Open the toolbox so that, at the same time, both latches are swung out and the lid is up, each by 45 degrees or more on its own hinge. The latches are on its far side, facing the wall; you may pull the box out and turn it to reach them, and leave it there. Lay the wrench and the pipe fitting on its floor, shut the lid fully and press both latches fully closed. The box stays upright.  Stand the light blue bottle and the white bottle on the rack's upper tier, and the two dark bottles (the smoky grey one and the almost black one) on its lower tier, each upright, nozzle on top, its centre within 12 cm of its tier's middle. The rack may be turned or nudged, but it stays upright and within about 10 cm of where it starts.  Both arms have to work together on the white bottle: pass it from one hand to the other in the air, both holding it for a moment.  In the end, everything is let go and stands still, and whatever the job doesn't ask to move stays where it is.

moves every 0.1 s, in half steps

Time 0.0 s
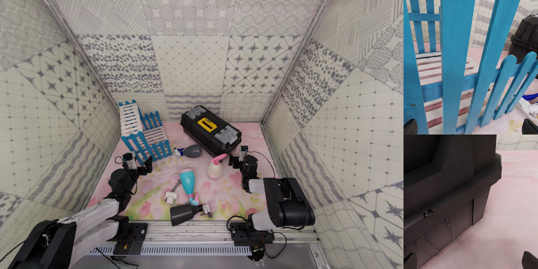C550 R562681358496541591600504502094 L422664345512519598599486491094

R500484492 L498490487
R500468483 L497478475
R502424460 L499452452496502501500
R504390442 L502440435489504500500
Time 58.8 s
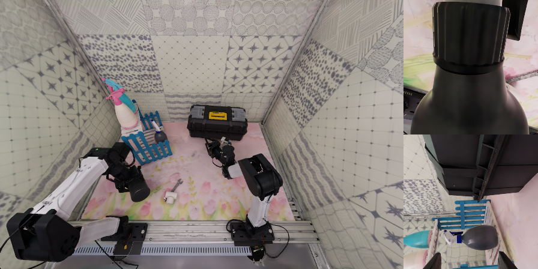C550 R512665373442509581506600493050 L423666307525597493575485565066

L361490588553458526490
L358488605563480528490
L361484622573508532490
L366478635578530537490
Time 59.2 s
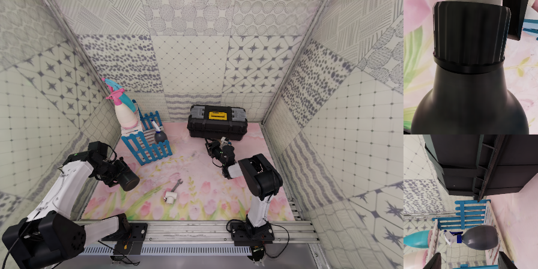C550 R512665373442509581506600493050 L403667320515596522565474571066

L376472647585548541490
L383468654587558543490
L399464661591562541490
L409454665597564541490
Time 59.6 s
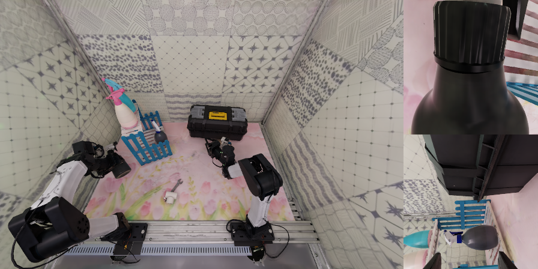C550 R512665373442509581506600493050 L387668339512585551582462544066

L427444666602562536490
L437436665606560531490
L450434655608556527490
L459432645608554527490
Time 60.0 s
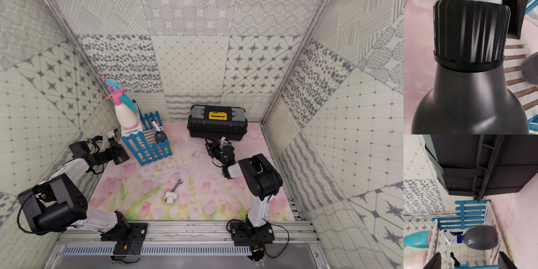C550 R512665373442509581506600493050 L379669361524560577590456506066

L469436626605552527490
L474438612604550528490
L478444591599546533490
L480444578598540537490
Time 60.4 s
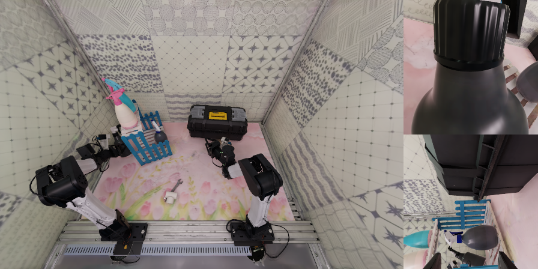C550 R512665373442509581506600493050 L378674376541530586588462471066

L481438562594534541490
L481436551588528544490
L483432534573520540490
L486434523558514535490
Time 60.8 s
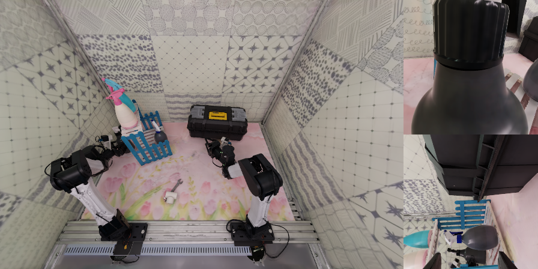C550 R512665373442509581506600493050 L378675382550509586586483451066

L486436514544508526490
L485444510533504521490
L485456507524500515490
L485462507519498513490
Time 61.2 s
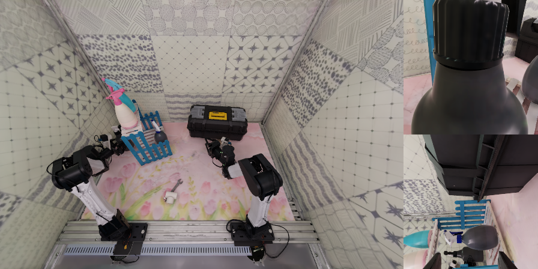C550 R512665373442509581506600493050 L378672383553503585584493447066

L482468507516498513490
L482472507514498511490
L483476506511496508490
L486484503509496506490
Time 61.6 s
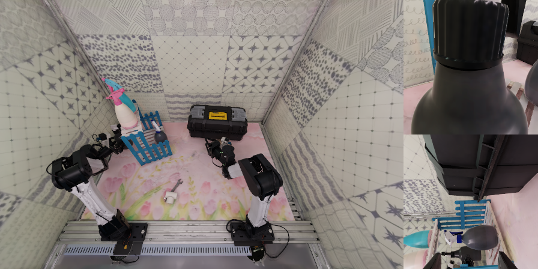C550 R512665373442509581506600493050 L377668384553500585585499447066

L490494502
L493498502
L496500501
hold
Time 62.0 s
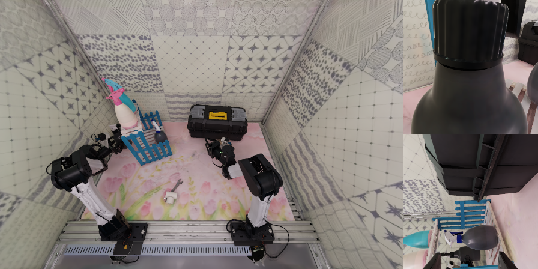C550 R512665373442509581506600493050 L376667384553499585585501447066

hold
R493502510500504500492 L509502506
R485502519497510500492 L520504511
R462504547497530500495 L547504526
R444500571497546503500 L573506537
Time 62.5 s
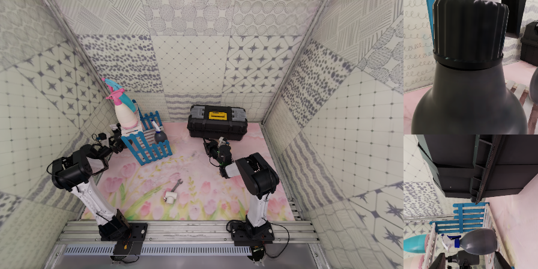C550 R507665376446509584506600493043 L378667386552499586586501448066

R437508587496564501500 L595508548500502497490
R449522590492578503500 L600510553
R464530580490590502500 L585512553
R475536568490598502500 L573510554
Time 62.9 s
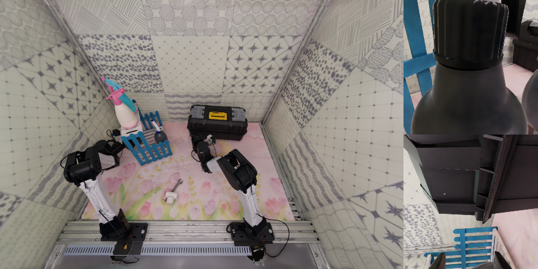C550 R491667389473508596502600492043 L394669394555499584584500445066

R485536550493598499500 L554508547
R491534535496598499500 L544512540
R510532527496582499500 L531522528
R524528524494568497500 L527526521
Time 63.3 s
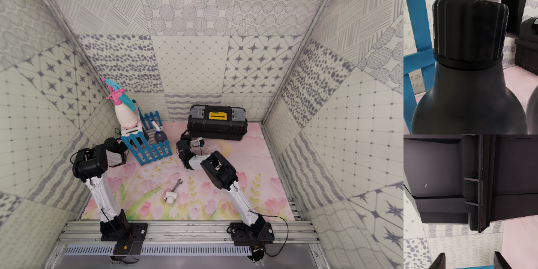C550 R482670396510507599497600493043 L401672399553500585585500447066

R541524526493546496500 L524522515
R543518533494530494500 L524514512
R539516532494518494500 L520502508
R533514532496512496500 L514498505
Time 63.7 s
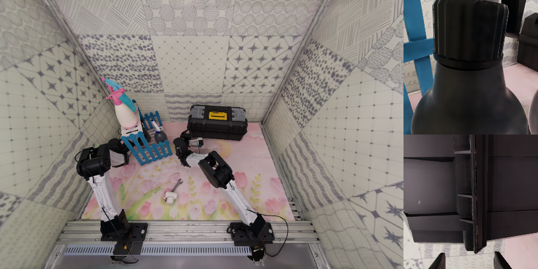C550 R485671401523507597496600493043 L403675401552500585585500448066

R523514528496508496500 L511498503
R513510524496506496500 L511500503
R510510521496504496500 L511498503501502499528
R509510520496504496500 L513498501501502499528
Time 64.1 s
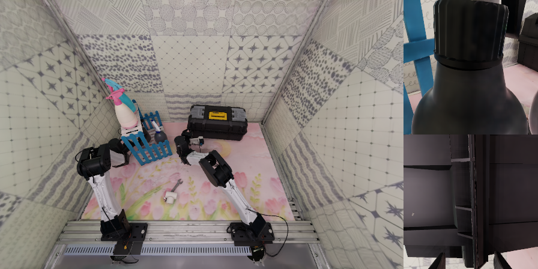C550 R486671403525507597496600494043 L403675401552499585585500448081

R510510515494504494500 L510498501500502500524
R509510511494504494500 L508502500
R509510508494502494500 L498504490
R509510506496502496500 L488502480
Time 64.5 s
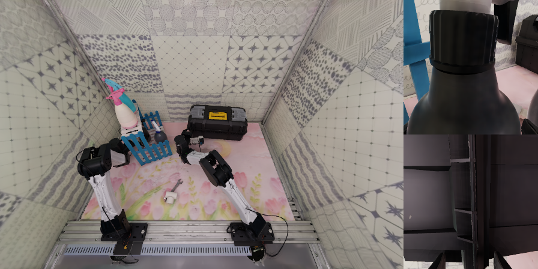C550 R487671404525507596496600494043 L404675401553499585585501447093

R509510506496502496500 L473502454
R509510506496502496500 L461500428
R509510506496502496500 L442490410497498503500
R506506506 L435466406502498507500
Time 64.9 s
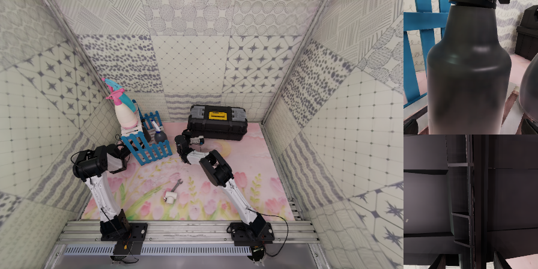C550 R487672405526508596497600493043 L398681391550504586586495450093

R503504503 L439452405497498514500
R503504503 L444458403489496520500
R503504503499500499460 L449476395475492526500
R503504503499500499460 L455494389466490529500
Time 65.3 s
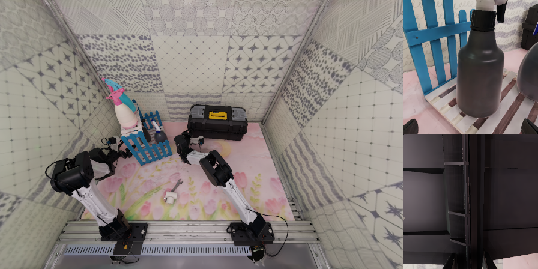C550 R487673404527509596498600492023 L387672377543512589590502456093

R503502503500500500479 L472512374458492529500
R504500504499500501478 L487524364452492526500
R504500504499500501478 L519530351445494511500
R504500504 L545530345442494496500
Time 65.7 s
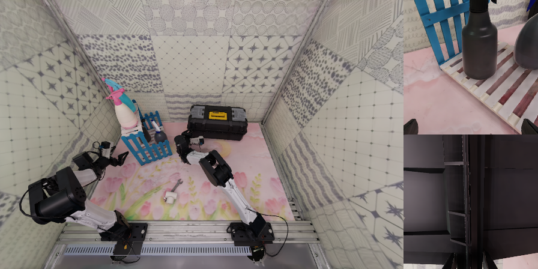C550 R487673404527508596498600492023 L383669360534532588592507462093

R506500503 L586522349442498474463
R506500503 L613514356440500455463
R504500501 L641500375447510443481
R504500501 L659486392453516434500
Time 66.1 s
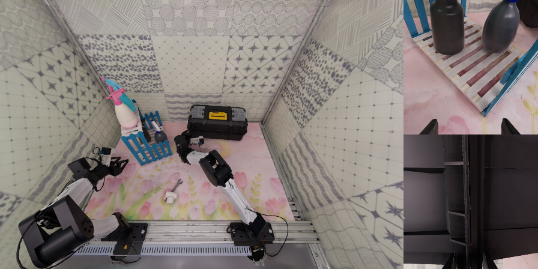C550 R487673404527508596498600492023 L397666342539545580592488462056

R504500501 L677470416468530438500
R503500503 L680450430482540444500
R503500503 L673428451504550462500
R503500503 L662412465518556476500
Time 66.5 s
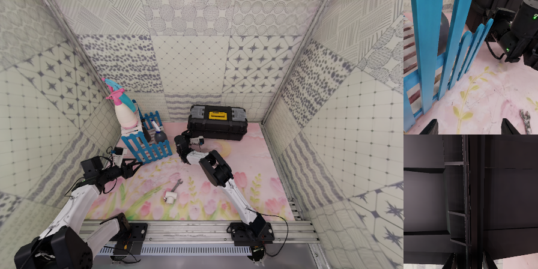C550 R487673404527508596498600492023 L424657335564538567577470444056

R503500503 L651398477534556488500
R503498503 L640384486548552497500
R503500503 L619374493555544501500
R503498503 L600372497559536502500
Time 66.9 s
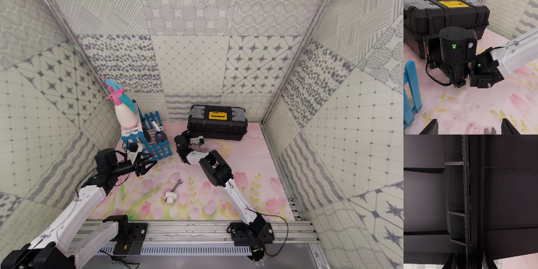C550 R487673404527508596498600492023 L448643333582526551556483419056

R503498503 L566400501548522502500
R503498503 L544428501537512502500
R503498503 L517460503521504501500
R503498503 L504478501513500501500
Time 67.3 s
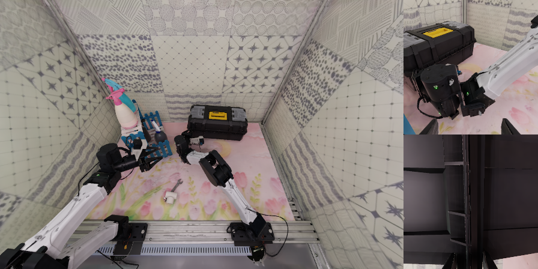C550 R487673404527508596498600492023 L455633333586518548549497413056

R503500503 L499486499508500500500
R503500503 L499488496506500500500
R503498503 L499488496
R503500503 L500490494
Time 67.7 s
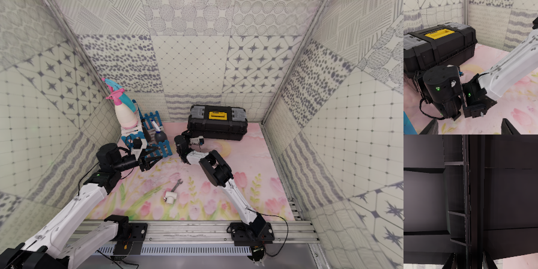C550 R487673404527508596498600492023 L455633333586518548549498413056

R503500503 L500490494
R503498503 L500490494
R503498503 L499492496
R503500503 L500494497
R503498503
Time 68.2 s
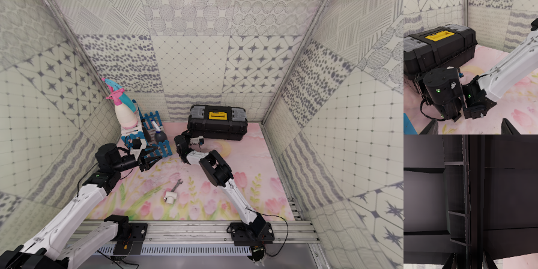C550 R487673404527509596498600492023 L455632333586517549549500413056

R503498503
R503498503
R503498503
R503498497
R501498490500498500490
R501500473499494501490
R501502456497492500490
R498502439497488500490
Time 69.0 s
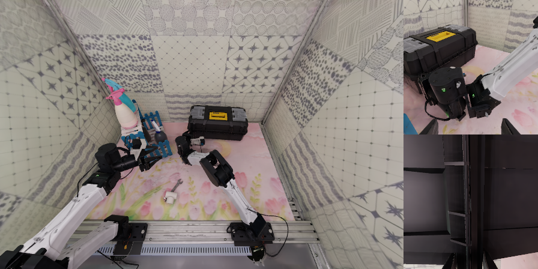C550 R488673402524509597498600491023 L455632333586517549549500413056

R492500431499488501490
R491502424499488501490
R492502419499488501490
R493502412499488501490
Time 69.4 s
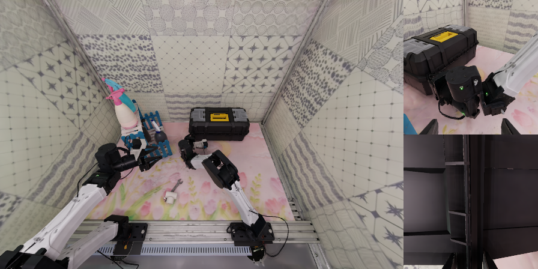C550 R491673395518511598499599489023 L455631333586517548549500413056

R493502407499486501490
R496502404499482501490 L509502506499502499508
R500502402499480501490 L519504513497504500508
R507502404499478501490 L553510535497510500500
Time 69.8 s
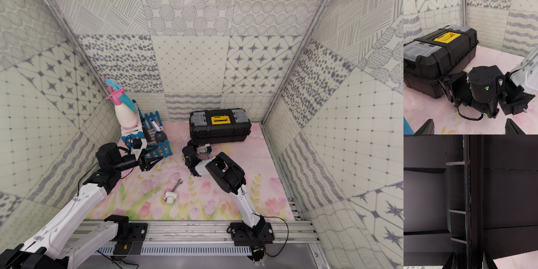C550 R495673383511513599500599487023 L457631333587517546547500412064

R514502405499476501490 L580516556494514500500
R523500408499474501490 L606524575496512499500
R531500413499474501490 L614526586499508499500
R541500420500472503490 L621524590504504499500
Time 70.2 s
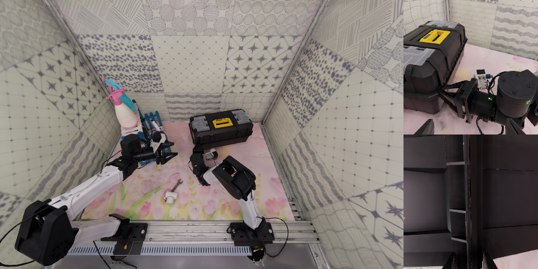C550 R501673371500514599502599486023 L475637342592520534535495407064

R547500429500472503490 L623522592508500497500
R554500433501472501490 L609518584510494496500
R560500438501474501490 L594516572511492494500
R567500443501474501490 L564510557508490494500
